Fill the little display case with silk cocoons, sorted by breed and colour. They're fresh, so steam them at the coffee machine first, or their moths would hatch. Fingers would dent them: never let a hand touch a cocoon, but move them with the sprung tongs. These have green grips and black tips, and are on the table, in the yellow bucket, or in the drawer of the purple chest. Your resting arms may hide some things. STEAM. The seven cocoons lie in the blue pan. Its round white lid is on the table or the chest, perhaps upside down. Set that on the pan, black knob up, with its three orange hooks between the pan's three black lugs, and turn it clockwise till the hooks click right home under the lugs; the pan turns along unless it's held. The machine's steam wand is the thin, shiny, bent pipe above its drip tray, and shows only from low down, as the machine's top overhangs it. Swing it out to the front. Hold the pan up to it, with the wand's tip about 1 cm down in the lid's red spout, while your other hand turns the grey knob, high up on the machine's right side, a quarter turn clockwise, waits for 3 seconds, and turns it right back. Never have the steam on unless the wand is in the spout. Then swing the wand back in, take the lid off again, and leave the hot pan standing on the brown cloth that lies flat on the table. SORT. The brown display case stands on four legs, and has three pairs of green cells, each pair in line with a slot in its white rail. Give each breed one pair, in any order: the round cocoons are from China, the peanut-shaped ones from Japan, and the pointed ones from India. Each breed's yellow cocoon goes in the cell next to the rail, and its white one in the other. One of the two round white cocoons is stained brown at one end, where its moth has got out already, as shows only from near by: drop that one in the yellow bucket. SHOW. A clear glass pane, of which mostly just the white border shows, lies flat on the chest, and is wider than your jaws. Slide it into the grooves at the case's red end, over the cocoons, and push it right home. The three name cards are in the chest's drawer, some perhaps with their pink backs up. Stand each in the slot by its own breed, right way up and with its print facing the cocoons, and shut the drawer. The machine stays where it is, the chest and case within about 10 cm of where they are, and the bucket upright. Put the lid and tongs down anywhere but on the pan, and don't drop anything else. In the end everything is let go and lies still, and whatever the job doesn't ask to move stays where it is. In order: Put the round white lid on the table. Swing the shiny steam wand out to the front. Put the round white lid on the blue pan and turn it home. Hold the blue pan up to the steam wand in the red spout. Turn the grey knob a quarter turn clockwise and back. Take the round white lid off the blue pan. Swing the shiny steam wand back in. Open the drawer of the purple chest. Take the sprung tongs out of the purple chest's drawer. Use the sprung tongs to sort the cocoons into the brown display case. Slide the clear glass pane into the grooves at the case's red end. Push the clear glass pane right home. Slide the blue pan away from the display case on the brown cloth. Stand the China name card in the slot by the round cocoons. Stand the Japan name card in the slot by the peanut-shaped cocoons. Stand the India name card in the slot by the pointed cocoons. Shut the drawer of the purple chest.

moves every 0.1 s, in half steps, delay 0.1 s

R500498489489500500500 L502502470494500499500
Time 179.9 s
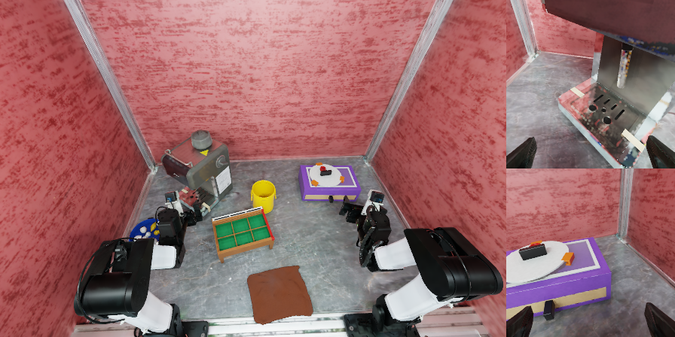C545 R602669375524515596597504475094 L434674376488529595599493515095

R501496478477500499500 L502504440487500499500
R495474481477498499500 L502500414485500500500
R489464491477494499500 L503498406485500500500
R467482521462486497500 L498518429470502500500
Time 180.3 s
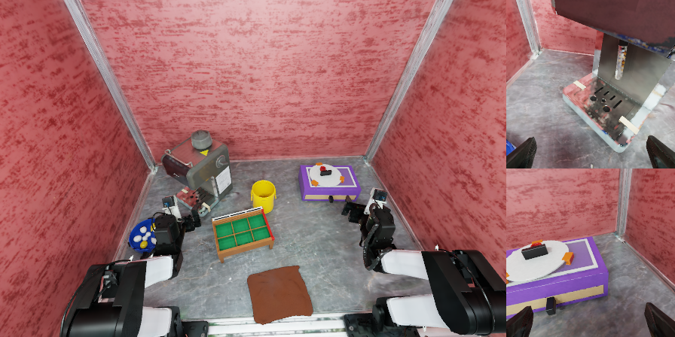C545 R602662373524519595597503475094 L434669365487529595599493515095

R448504539448476495500 L495540452454502502500
R431502540439470495500 L488548471439502504500
R423500528435466494500 L487540479434504507500
R420494503433466493500 L487516475437506505500
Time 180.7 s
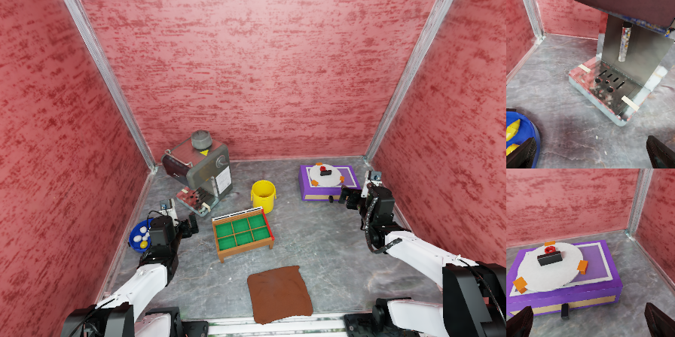C545 R594655382514537592599497486094 L433671361487547587599497516095

R422490484433466493500 L489504465437508504500
R425484457433466495500 L496492453439510500500
R429476441433468495500 L502480444442512499500
R435470418435468494500 L511462435444516498500
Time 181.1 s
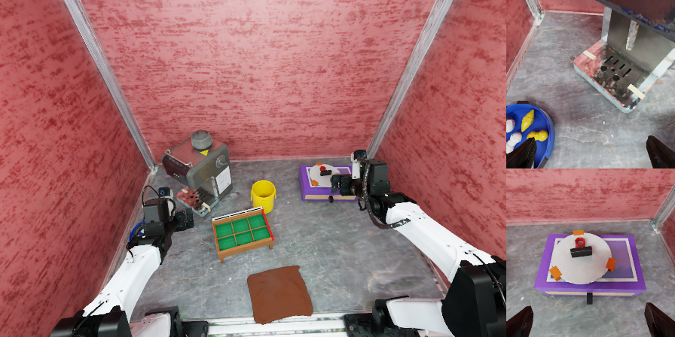C545 R583645383501559581600494503094 L431665360488565575599502514095

R439464400435468494500 L517450429447522497500
R445456389441468494500 L526432413448528495500
R452448388448470495500 L534422401449532493500
R462452412464476498500 L538414397455532494500
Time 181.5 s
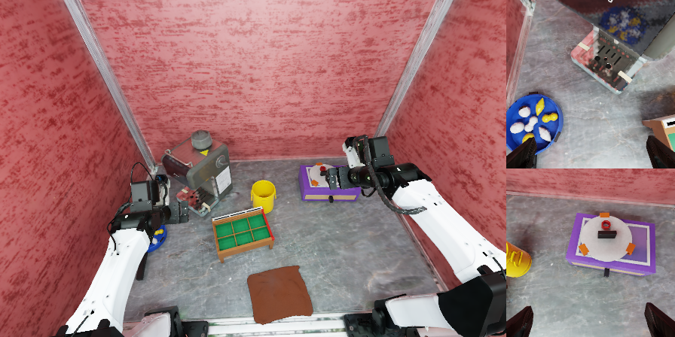C545 R573632373491575566598496518094 L433649354496577564600503503095

R472458434477482499500 L537412398462530492500
R482484455483488499500 L529432417474522495500
R488500471487492499500 L519448436483516495500
R493508482490494498500 L513482455485510496500
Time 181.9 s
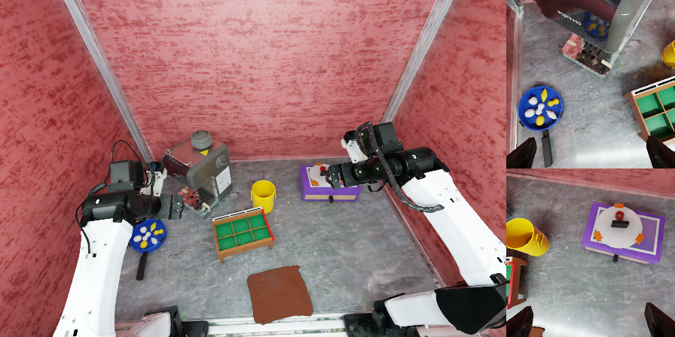C545 R571626366487579560597497524094 L437633345503581558600502491095

R492506488494494498500 L509498469486506496500
R491500492496494498500 L507506479488504497500
R492498494498494499500 L505504483493504497500
R493496495 L506500487494504498500
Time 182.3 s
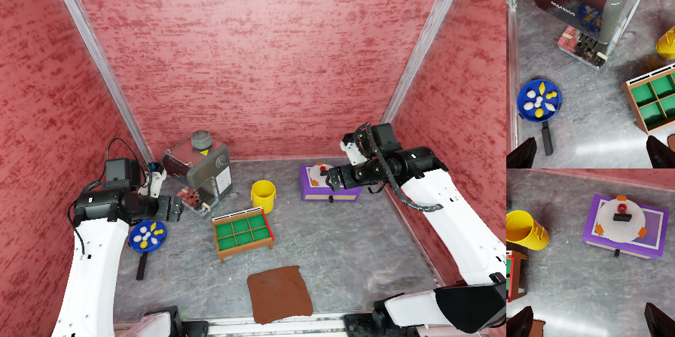C545 R570627365487581557597497526094 L437633343504584555599501490095

R496496498 L505496489
R498496499 L502496490
L501496494
hold
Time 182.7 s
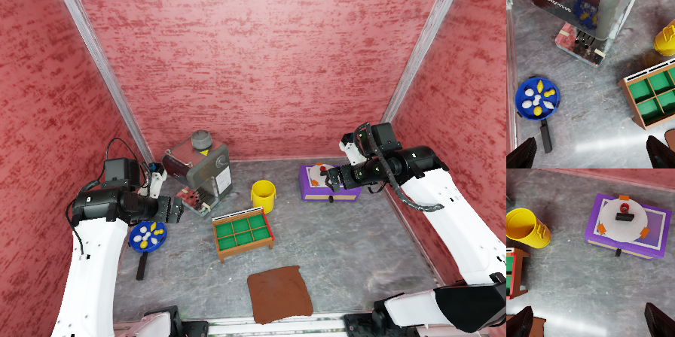C545 R570627364486581557596497527094 L438632341506584554599500489095

hold
hold
hold
hold
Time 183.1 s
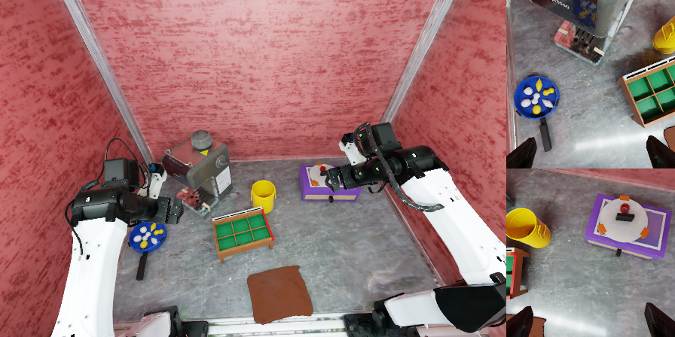C545 R570627364486581557596497527094 L438632341506585553599500488095

R499508532502502501469 L480504541513482501460
R500516565504504502469 L461508581524466499460
R506540607504506502484 L436534623532444496460
R513554636504508500500 L419558644537430494460
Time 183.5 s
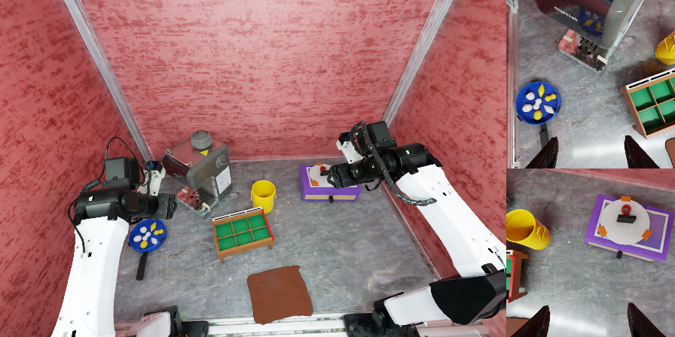C545 R568630371487582555596498527064 L435634349502581559600499498046

R526566646504512500500 L414574639538424492460
R531568646506512501500 L415572627541424491473
R536574635506510501500 L425560603541432491490
R541578628506510501500 L434552587543438492500
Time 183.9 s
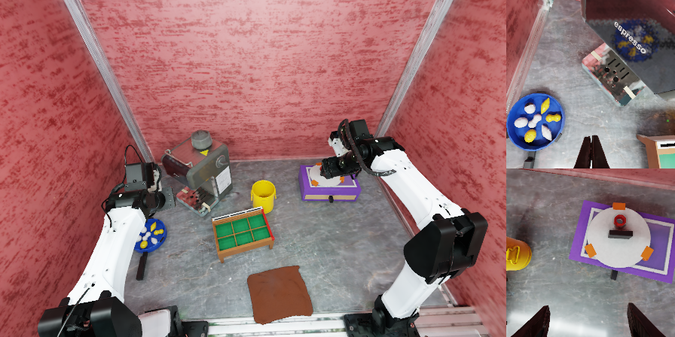C545 R573646392491585552598497521064 L425652365485576563595493530000

R544582615504510500500 L442544569543444492500
R547584603504510502500 L447542558540448493500
R541570576502508501500 L453536547541452491500
R536554557502506501500 L458532543541456491500
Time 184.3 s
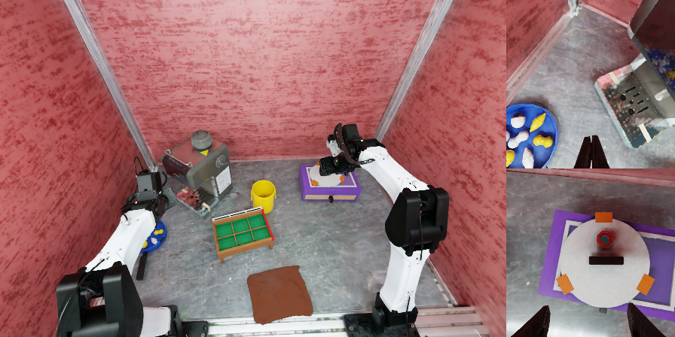C545 R579662406494587549599498517064 L419662373473568568585484549000

R524522536 L465528537543458490500
R514502523506502501500 L469524532543460490500
R511492516506502501500 L477518529547464487500
R510494513506502501500 L482510527549466486500
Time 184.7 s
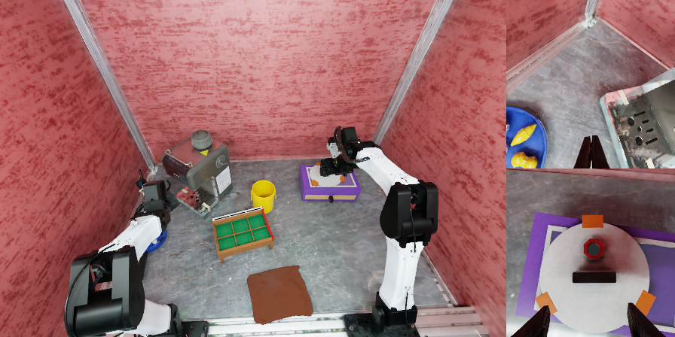C545 R580666409494587549599498516064 L415670377465560572575471560000

R510496511 L489502526553470483500
R510496511 L496496524555472482500
R509498508 L506488522560476478500
R508500506 L513482521560478476500
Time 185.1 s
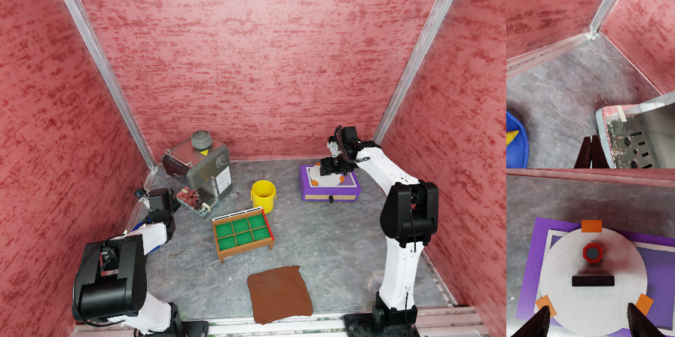C545 R581665411494586550599497515064 L414675379461548579564452560000

R504502502 L521476518560482471500
L525470517562486468500
L539468517560494462500
R499504497 L549468517559500458500
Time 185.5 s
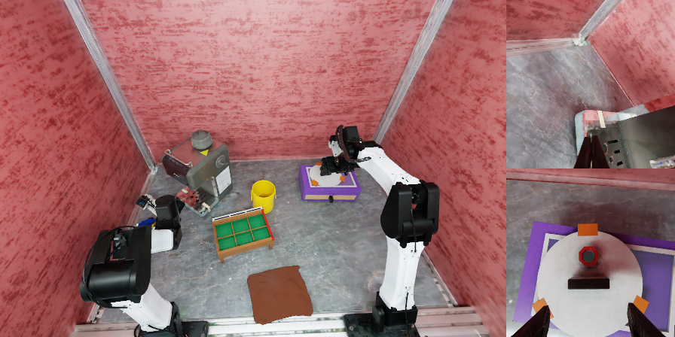C545 R582665411494586551599497515064 L419675383463534586552431550000

R499504497 L578468521554514449500
R499504497 L601470524553528442500
R499504497 L620478525542538442500
R499504497 L629488523533544443500
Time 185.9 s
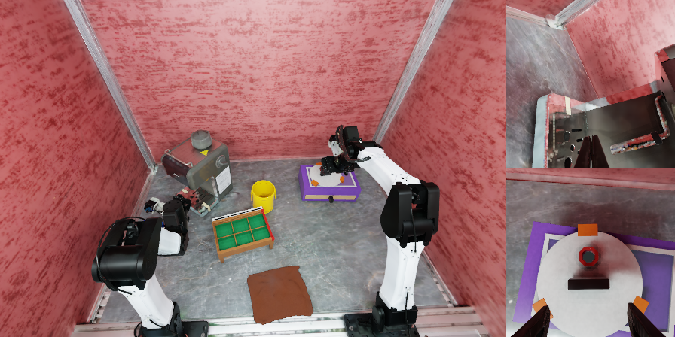C545 R582665411494586551599497515064 L431673387478521595537411528000

R499504497 L608494516521536457500
R499504497 L582494511516528468500
R499504497 L547488507512514481500
R499504497 L524484504512508488500
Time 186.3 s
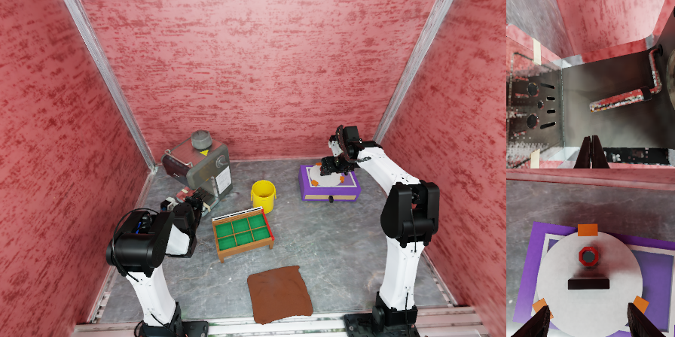C545 R582665411494586551599497515064 L446675390498518598524405518000

R499504497 L513484501509502493500
R499504497 L507488499507502494500
R501504498 L507490499506500496500
R501504498 L507492499506500496500
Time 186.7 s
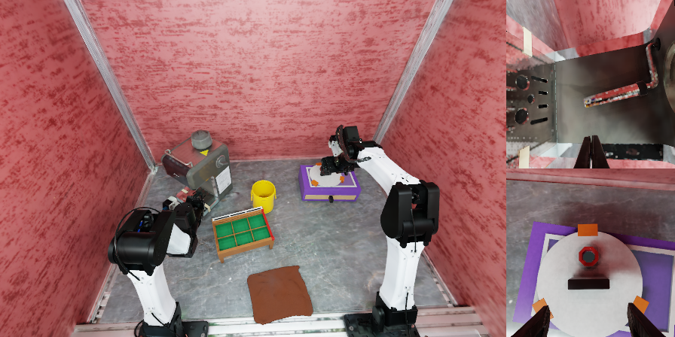C545 R582665411494586551599497515064 L446674390499516599522404516000

R499504497 L504494500
R501504498
R501504498
hold
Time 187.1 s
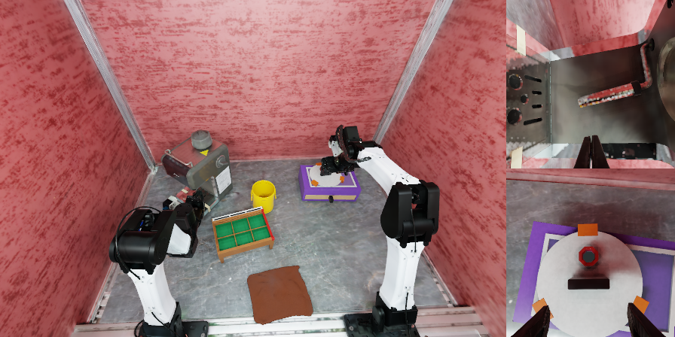C545 R582665411495586551599497515064 L447673390499514599521403514000

L501502498
L499504497
L499506497
L499504497
L499504497
L499504497
L499504497
R499508506 L500508511
R498518514 L500512526497500501500
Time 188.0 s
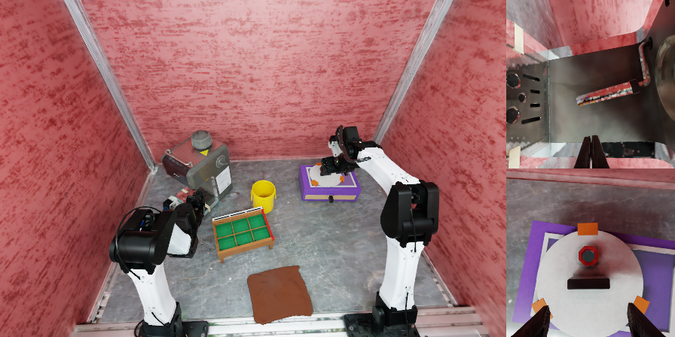C545 R582665411495586551599497515064 L447673390499514599521403514000

R497526518 L502512540
R496524524 L502504551
R496516529506500502500 L504502552
R495512533508500501500 L502504551
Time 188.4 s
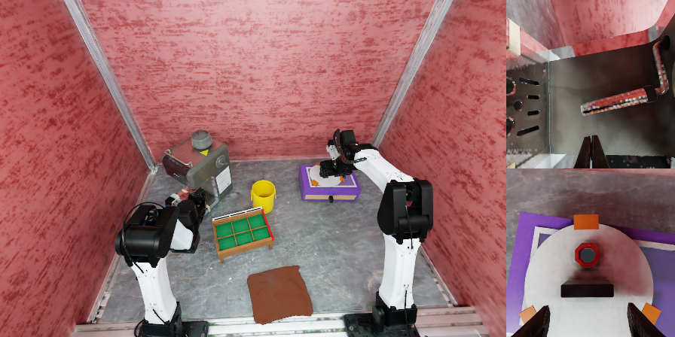C545 R582672412495588547599498515064 L448675396499514599521403514000

R495510533508500501500 L503506549
R495508533508500501500 L504504547
R494496528508500501500 L502502531
R494490524508500501500 L501502518
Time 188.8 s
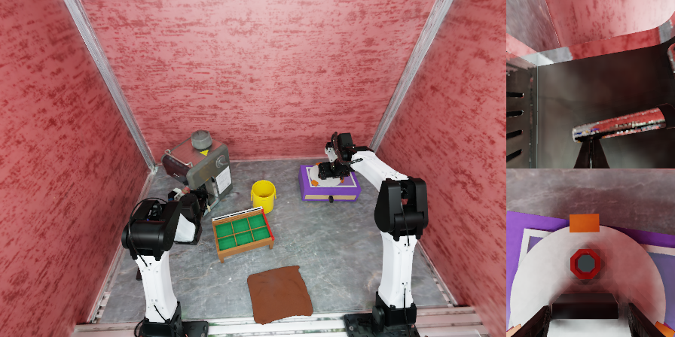C545 R582676414495588547599498515064 L448675403499513599521403513000

R495492517506500501500 L492502499499502502500
R496490515506500502500 L481500488501504503500
R496492515 L471500481
R496492515 L460498476501506503500
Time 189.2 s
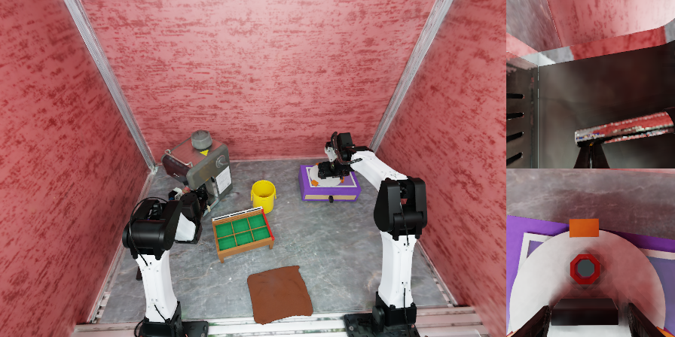C545 R582676415495588548599498515064 L447677401500516599521403516000

R496492514 L452486484504506502500
R499492508 L446480490506502502500
R499492506 L441472501507500503500
R498492504 L450470505507504503500
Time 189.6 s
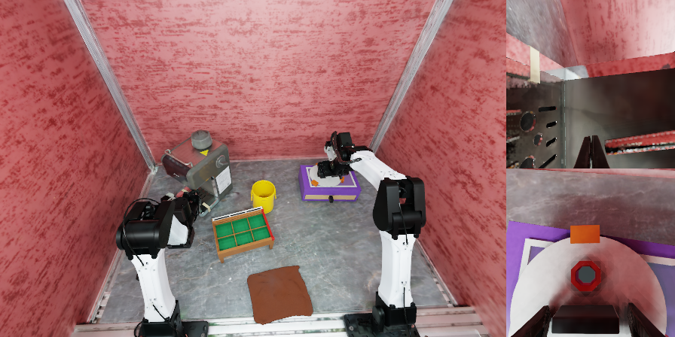C545 R581676416494587548599498515064 L438680399499518598520404518000

R498492504 L458470510507506503500
R501492503 L462470517507506503500
R501494503 L466468524509504504500
R501494503 L469472526507504505500
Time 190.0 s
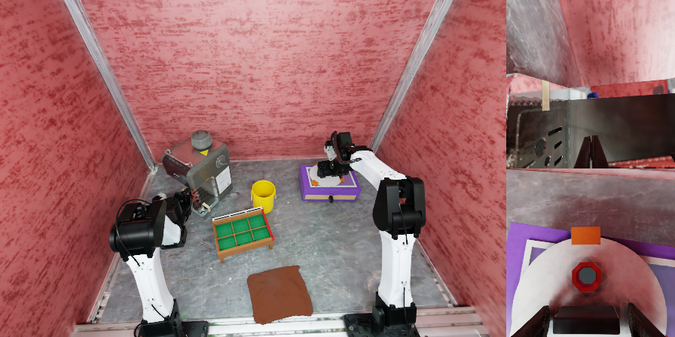C545 R581676416494587549599498516064 L431678400498516599519403516000

R499494502 L481482520505504504500
R500496500 L490492513
L504496500
L512496492503504503500
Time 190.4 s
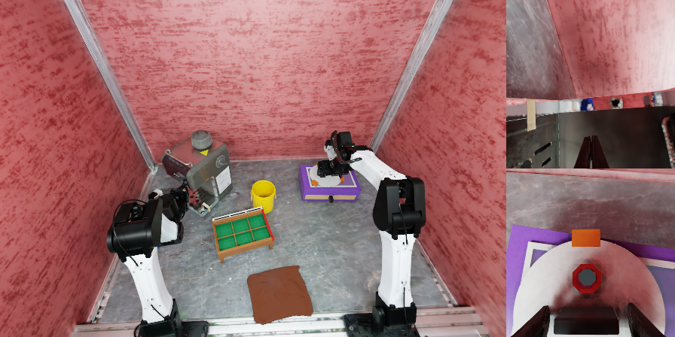C545 R581675417494587549599498516064 L429675401498514599520403514000

L510494476
L507490464
L503480462505502504500
L502460470509504504500
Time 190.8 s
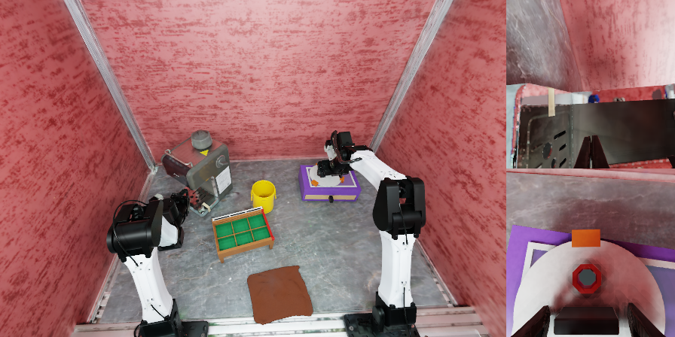C545 R581675417494587549599498515064 L430681396499519598519404519000

L503448484513504506500
L503452488513504506500
L499464487511504505500
L499470482507502503500
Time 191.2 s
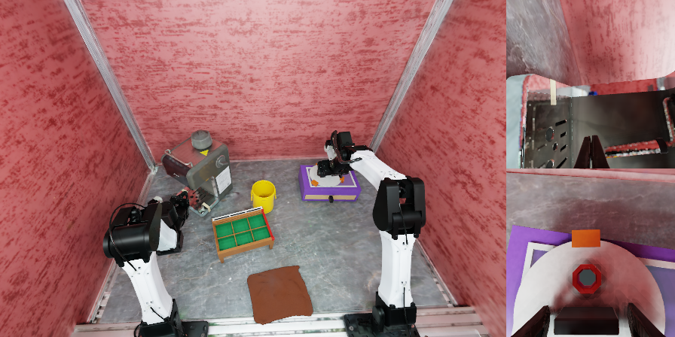C545 R581675417494587549599498515064 L430678393499517598520403517000

L499470482507502503500
L496464485509502504500
L494466489509502504500
L494468493509502504500
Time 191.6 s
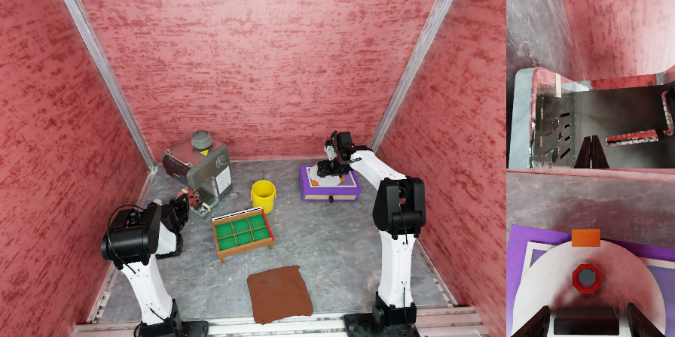C545 R581675417494587549599498515064 L431678390499518598519404518000

L496468498509502504500
L497466501509502504500
L497466501509502504500
L497468501509502504500
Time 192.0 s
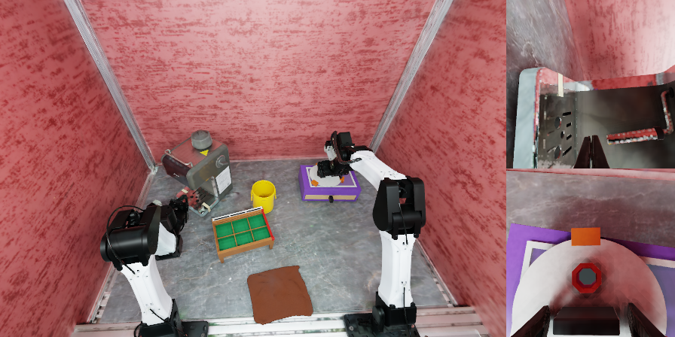C545 R581676416494587549599499515064 L430678389499518598519404518000

L497474501507502503500
R500496500 L497486501
L497494501
R500496500 L500498500
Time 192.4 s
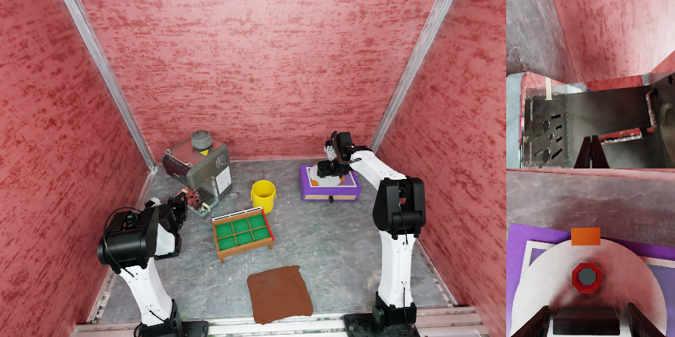C545 R581676416494587549599499515064 L430675390499515599521403515000

hold
hold
hold
hold
R500496500501500498460 L510498502500490500500
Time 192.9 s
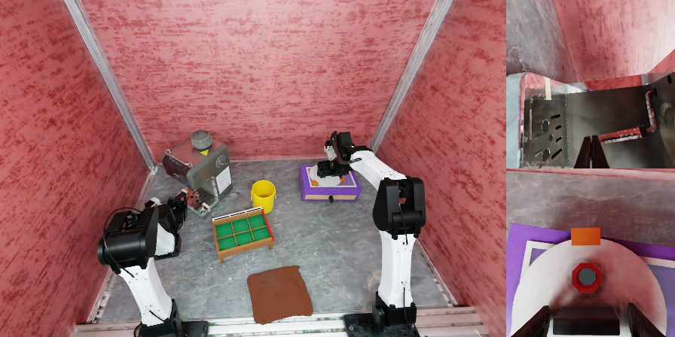C545 R581676416494587549599499515064 L430674390500515599521403514000

R500496500501500498460 L520498504500480500500
R502496501500500500460 L539496506498478499500
R502496501500500500460 L552498505496478498500
R500496500500500500460 L555500504497480497500
